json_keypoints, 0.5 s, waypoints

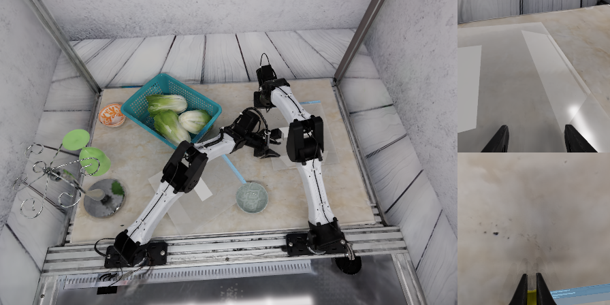R 597 -196 35, 44 -3 -90, -5 -100 1, 11. L 371 -226 23, -15 -89 -43, -98 19 -4, 51. Camera -96 2 912, 46 -3 -89, -6 -100 0
{"right": {"points": [544.4, -193.0, 143.1, 597.7, -181.0, 35.2, 596.3, -211.7, 35.4]}, "left": {"points": [389.6, -119.7, 75.2, 336.4, -219.6, 21.7, 406.2, -232.8, 24.4]}}

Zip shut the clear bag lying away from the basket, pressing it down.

{"right": {"points": [544.6, -177.9, 131.1, 598.9, -175.1, 23.6, 597.0, -195.0, 24.0]}, "left": {"points": [381.6, -116.2, 48.4, 325.5, -212.5, -8.4, 394.5, -225.5, -10.9]}}
